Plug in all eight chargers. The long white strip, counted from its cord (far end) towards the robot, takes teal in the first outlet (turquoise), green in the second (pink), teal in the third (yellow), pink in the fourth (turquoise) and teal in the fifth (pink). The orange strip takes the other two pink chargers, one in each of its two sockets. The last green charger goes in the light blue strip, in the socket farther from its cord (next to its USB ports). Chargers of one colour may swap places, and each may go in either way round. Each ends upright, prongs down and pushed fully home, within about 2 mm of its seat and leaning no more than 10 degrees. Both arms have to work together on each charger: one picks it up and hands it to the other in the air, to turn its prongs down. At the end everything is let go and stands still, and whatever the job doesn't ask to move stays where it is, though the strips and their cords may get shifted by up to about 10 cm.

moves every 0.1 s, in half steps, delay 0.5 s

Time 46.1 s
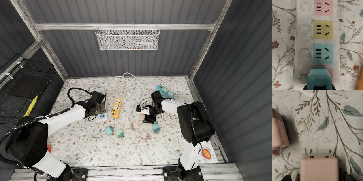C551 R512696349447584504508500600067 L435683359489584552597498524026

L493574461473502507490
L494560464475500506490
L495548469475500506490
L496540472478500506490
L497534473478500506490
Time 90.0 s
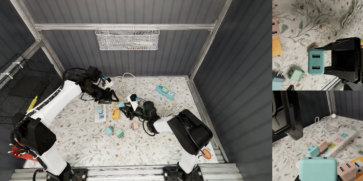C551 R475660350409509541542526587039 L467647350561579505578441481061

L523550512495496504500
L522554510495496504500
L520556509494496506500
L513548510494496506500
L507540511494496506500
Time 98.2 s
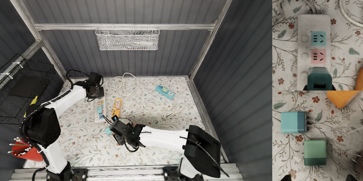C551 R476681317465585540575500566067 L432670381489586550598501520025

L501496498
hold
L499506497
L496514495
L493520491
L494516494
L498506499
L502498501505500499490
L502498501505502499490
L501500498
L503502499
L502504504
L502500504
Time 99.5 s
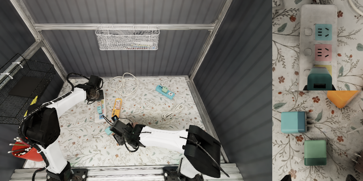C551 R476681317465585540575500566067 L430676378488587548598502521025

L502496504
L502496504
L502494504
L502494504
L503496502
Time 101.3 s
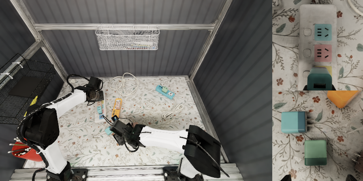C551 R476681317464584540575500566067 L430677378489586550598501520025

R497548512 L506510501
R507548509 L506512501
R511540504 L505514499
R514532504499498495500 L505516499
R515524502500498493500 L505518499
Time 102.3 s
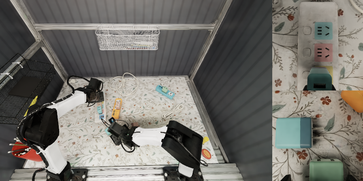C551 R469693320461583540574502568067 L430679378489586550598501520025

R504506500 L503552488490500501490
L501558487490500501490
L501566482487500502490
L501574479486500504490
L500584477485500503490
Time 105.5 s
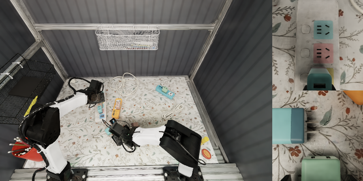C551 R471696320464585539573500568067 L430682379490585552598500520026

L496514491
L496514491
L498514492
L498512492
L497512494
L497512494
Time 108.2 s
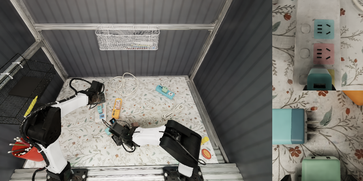C551 R471696320464585539573500568067 L430684379488584553598501521025

R500500500500500500460 L502500501501500498520
R500500500500500500476 L502498501501500498515
R501502498500500500487 L506472517512500495500
R501500498500500500487 L509452528517500494500
R501500498500500500487 L509454528517500494500
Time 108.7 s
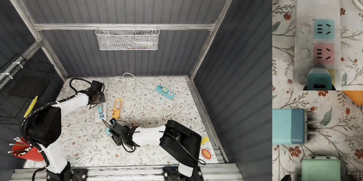C551 R471696320464585539573500568058 L430684379488585552598501521027

R501494498 L508446526517500494517
R501488498 L507438523516500496517
R502476501 L506422517514500496510
R501462503501498503490 L506412510508500498500
R500446512504496509490 L503408499
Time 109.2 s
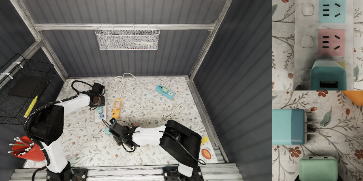C551 R471696320464584539574500568039 L429690376486588545598505521044

R498430520505494515490 L501408491
R493416528509490524490 L504424477494504494500
R488414532510484527490 L510438467491508488500
R486420536511480532490 L526454452485516475500
R484426539513476538490 L540464445482524464500
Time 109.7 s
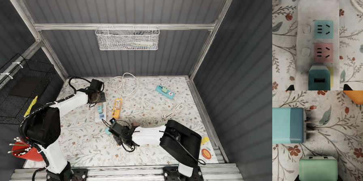C551 R472695320465585539574499568039 L431679379488585552598500521061

R481428540515474541490 L550466439481530454500
R479428539517470542490 L553466438480532447500
R475424539518470543490 L557470436478534443500
R473418538519468546490 L561476429476536442500
R473414538521468547490 L565482425475540441500
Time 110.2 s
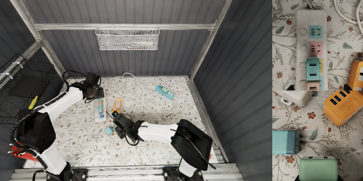C551 R473685328456580541572504569039 L434666376497586550598493517061

R474412536523468548490 L566482420475540441500
R474416531522468545490 L566478420477540440500
R475424527521468543490 L566474420478540438500
R475436518518472536490 L561470424479538441500
R477448515517474531490 L557468431481536442500
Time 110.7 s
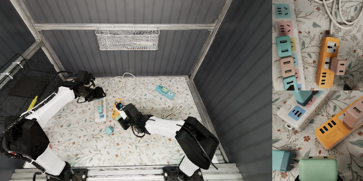C551 R473678339438567540563513576039 L443659367533586540593462505061

R477454507515478525490 L545472443486530452500
R478454506515480523490 L535480453487524462500
R480458502512484519490 L520488466491516476500
R482462499512486514490 L512492477493510484500
R485464498512490512490 L503498483494506490500
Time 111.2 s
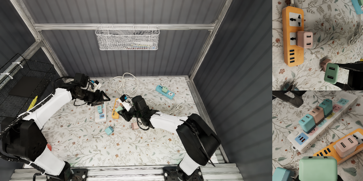C551 R472668348421549537552519583039 L453655356566572519574433495061

R485468498510490511490 L502502485495506492500
R487470499510492511490 L501504487495504492500
R487470499510492511490 L499504486496504495500
R488472500509494508490 L499504490496504495500
R493480500506496506490 L499500495
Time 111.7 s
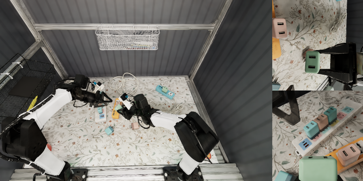C551 R471666349416543534546521586039 L458652351579561509562422491061

R496488500
R498496499
hold
hold
hold
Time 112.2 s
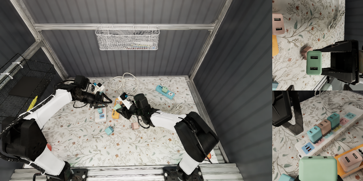C551 R470663349414539533542520588039 L459652349580559507560420492061

L508514502
L516524505
L523530504
L528530507
L533528510
L535528511
L534530513
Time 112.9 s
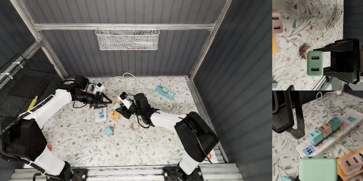C551 R469662349413537532541519589039 L459652349581558506559419491061

L531532514500496504500
L529532515500494504500
L524530514500494504500
L517524515501494505500
L511520513501496505500
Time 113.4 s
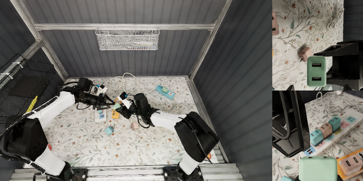C551 R469662349413537532541519589039 L463656348582557505557419491061

L506516513501496505500
L506518510499496506500
L507518509499496506500
L505516508499496506500
L505512508
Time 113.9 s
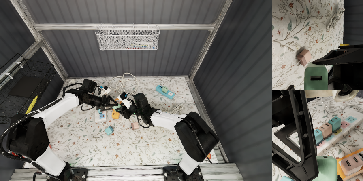C551 R469662349413537532541519589039 L467658349582557506557418491061

L501508505
L500504504
hold
hold
hold
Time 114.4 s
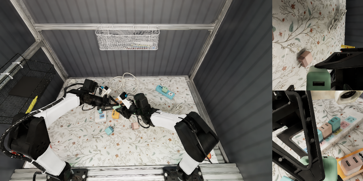C551 R469662349413537533541519589039 L468660350581558506559419492061

hold
L501498498500502500460
L501498498501502498460
L501498498500502500466
L500500500500500500484
L498500499500500500485
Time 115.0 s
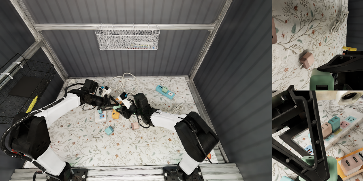C551 R469662349413538533542519589039 L468661350580559507560420493061

L500500500500500500485
hold
R500498500500500500521
R500498500500500500521
R500498500500500500516
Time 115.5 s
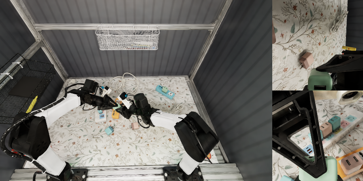C551 R470662349413538532542520589039 L468661350580559507559420492025

hold
hold
hold
R512494495 L493498508501498505490
R524490491501498498500 L485498517504494509490
R533490480503488495500 L468498539509488524490
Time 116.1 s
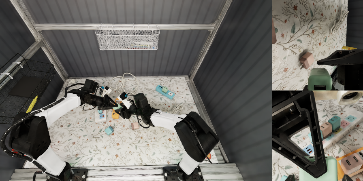C551 R470662349413538532542520589059 L468661350580559507560420492025

R540494468504478489500 L454494561515482534490
R520516458507462481500 L438492582519476546490
R501534452506450474500 L421496590520472553490
R482544452508440470509 L409504595519468558490
R474550454510434467509 L405508595517466561490
R471566450508432463505 L403508594516466563490
R475576444506430462500 L401504593518466564490
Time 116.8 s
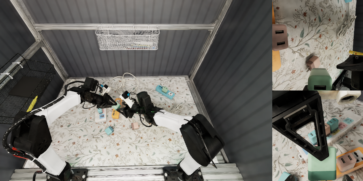C551 R474659348413538531539516591059 L465661355573567512568427493025

R477574437505428461500 L398500593520464565490
R479572434505428461500 L395500591520464565490
R483570434502428462500 L397508588519466562490
R487572432502428462500 L403516582518468560490
R493574433501430459500 L414530559515472549490
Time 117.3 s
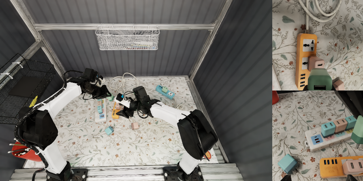C551 R470662345415551508510501599067 L453661373544584531589454499025

R497574433502432457500 L426534542514478539490
R503572437502436457500 L443522526513484526490
R508568440500440456500 L455518517510488518490
R516560445497452461500 L466508515510492511490
R524552451494462466500 L473500514509494508490
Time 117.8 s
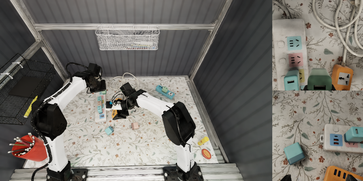C551 R461669340429568483469491595067 L439665388507589544598487512025

R532542458490476473500 L477492515509494505490
R530534469487486478500 L479486516509494505490
R527530474487492483500 L480488514509494505490
R520530477488496486500 L478488513509494505490
R518530478487496487500 L482490510507494504490
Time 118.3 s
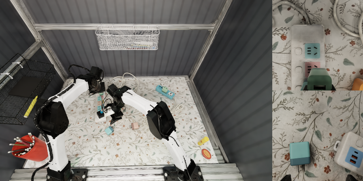C551 R455676335450581470437490577067 L433671390493588546598498518025

R517530480487496487500 L487492506
R514526480487498490500 L495494501
R509516485491498492500 L501496498
R503502490 L501496498
R501498494 L502496497
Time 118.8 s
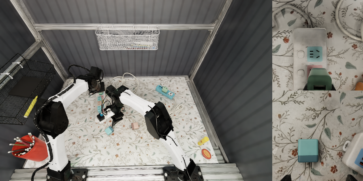C551 R457677333457584467432493573067 L431671392491587548598499519025

R498498496 L501496498
L502496497
L501496498
L503494499
L503494499
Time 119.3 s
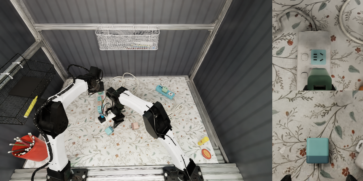C551 R459681331462585462431501572067 L430670393489586549598500520025

L503494499
L500500500
L497508498
L496516495
L494516494
L494510499
L495504501
L495502501
L496502502
L498504503
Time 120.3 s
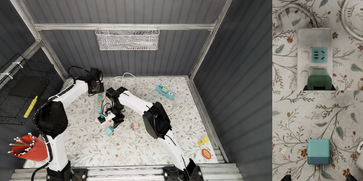C551 R459681330462584462431502572067 L429673391489587548598501520025

L499504506
L498502503
L498500503
L498498503
L498496503
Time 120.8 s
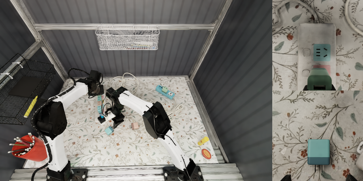C551 R459681330462584462431502572067 L429676390489587548598501521025

L498496503
L498496503
L498496503
hold
hold
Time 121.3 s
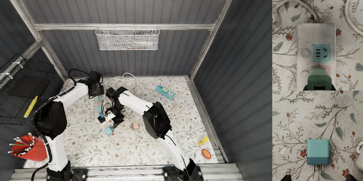C551 R459681330462584462431501572067 L429677390489587549598501521025

hold
hold
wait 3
R492516490 L501502498
R482534483500502500500 L499506497
R479554476 L499508497
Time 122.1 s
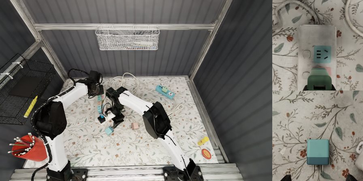C551 R459681330462584462431501572067 L428676390489586549598500521025

R481566470 L500512496
R485562482 L499514497
R490558494 L499514497
R494550499 L499514497
R498542499 L499516497
R502530497 L499516497
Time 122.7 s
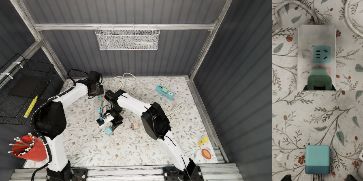C551 R456685328462584462430501572067 L428677390490586550598500520025

R503520495 L500516500
R506514494 L500516500
R506512494 L498518499
R507512492 L499528495
R508512491 L498536492495500501490
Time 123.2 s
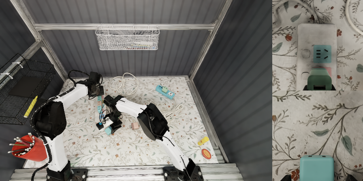C551 R454694326461584463431500572067 L428678390490586550598500520025

R507512492 L498542492495500501490
R506508494 L498544492
L497554489493500500490
L498558487492500502490
L499562483490500501490
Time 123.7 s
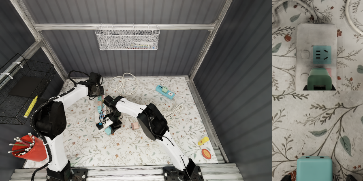C551 R454695327460584463431499572067 L428679390490586550598499520025

L498574480487500502490
L496584479485500503490
L495594476482500503490
L496598472480502502490
L495602469477502503490
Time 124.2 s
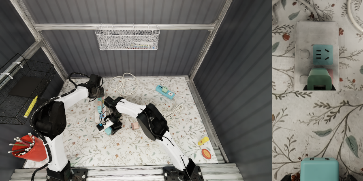C551 R454696325461584462431501573067 L428682390490585552598499520025

L495590469476500505490
L494578471476500505490
L496562475476500505490
L497552477477500503490
L498544480479500504490
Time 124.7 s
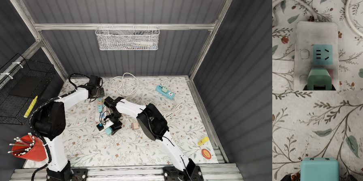C551 R454696325462584462431501573067 L428682391491583556598497520025

L499538483480500502490
L499532486482500503490
L498532487482500503490
L499528490485500503490
L499526490486500504490
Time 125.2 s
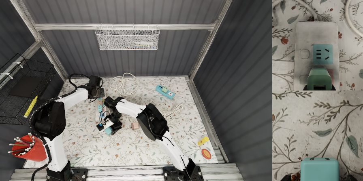C551 R454696325462584462431501573067 L428682391491583556598497520025

L500524493487500502490
L500526493487500502490
L500528493487500502490
L500530493489500503490
L499530495489500503490
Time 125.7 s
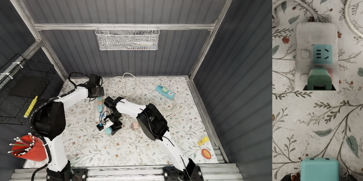C551 R454696325462584462431501573067 L428681391491584554598498520025

L499530495489500503490
L499530495489500503490
L499530495489500503490
L500528493492500502490
L500520493495500501490
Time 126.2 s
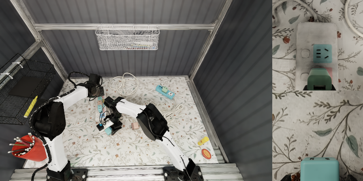C551 R454696326462584462431501573067 L428680391491584553598498520025

L498514492
L498514492
L498514492
L498514492
L498514492
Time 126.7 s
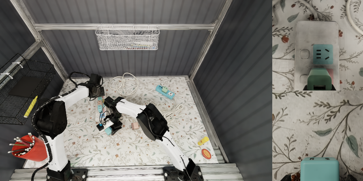C551 R454696326462584462431501573067 L428682391490585552598499520025

L498514492
L498514492
L500512493
L500512493
L498512492
L500512493
L498510492
L498510492
L500510493
L500510493
L500510493
L498510492
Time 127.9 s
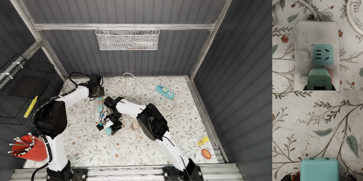C551 R454696326462584462431501573067 L428682391490585552598499520025

L499520490495500501490
L498530487493500500490
L499540486492500502490
L497548485492500502490
L499550486493500500490
L499562483490500501490
L498572480487500502490
L499582478485500503490
L497586477485500503490
L497592477483500501490
L497580477483500501490
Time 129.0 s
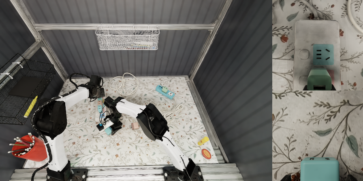C551 R454696326462584462431501573067 L428683391490584553598499520025

L498570480481500500490
L500534488484500500490
L501498498487500499490
L502498501488500500490
L501498498491500499490
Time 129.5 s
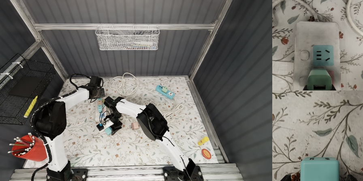C551 R454696326462584462431501573067 L428683392489582556598499520026

L499500497494500499490
hold
hold
R500500500502500501460 L501498498495500497520
R499500502502502501460 L501500498497500498520
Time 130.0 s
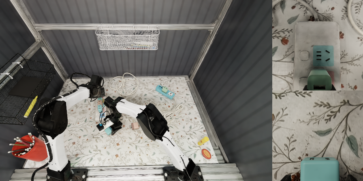C551 R454696326462584462431501573067 L428683392489584553598500520025

R499498502502500501476 L500496500499500497515
R499498502502500501487 L505470519511498497500
R499498502502500501487 L505454531519498495500
R499498502502500501487 L505454531520498498500
R499484502 L506446529518498497517
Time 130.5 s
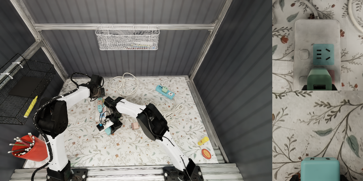C551 R454696325462584462431501573044 L428686390489586549598502520036

R500470504499502502490 L504440525518498497517
R501442514498504508490 L501422517513498498510
R504414525494508515490 L502410508510498499500
R503384546489514531490 L502398501507498500500
R507364567485520545490 L499396490
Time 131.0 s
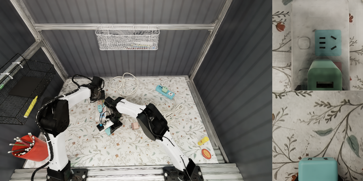C551 R454696325462584462431501573039 L428689388489589544598503519047

R509360580482524554490 L504412470504498493500
R508366581479524559490 L510428455504496489500
R499376572479520559490 L522450427508494475500
R493382563479518559490 L535470409511494462500
R489394547484514551490 L548482396518492450500
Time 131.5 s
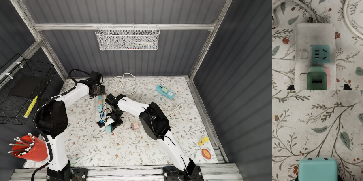C551 R456690329456581462434500575039 L429677392490586550598500519061

R486406536488510544490 L560476403526490441500
R484422519494504534490 L570468409533490436500
R486436508497500524490 L573462415534490434500
R487448502499498518490 L571460419537490434500
R492454502501498514490 L569462418535490433500
